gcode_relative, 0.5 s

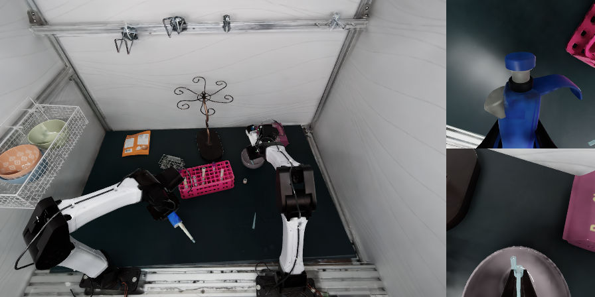R 548 -202 80, 59 27 -76, 43 -90 1, 7. L 214 123 87, 5 -7 -100, 68 -73 9, 32. Camera -112 -110 876, 64 5 -77, 6 -100 -1

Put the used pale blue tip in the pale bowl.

T1 G91 G1 X0.1 Y-0.1 Z-1.1 A-0.1 B-0.1 C-0.3 S0.0
T2 G91 G1 X-5.5 Y4.4 Z-54.7 A0.8 B1.1 C-0.1 S0.0
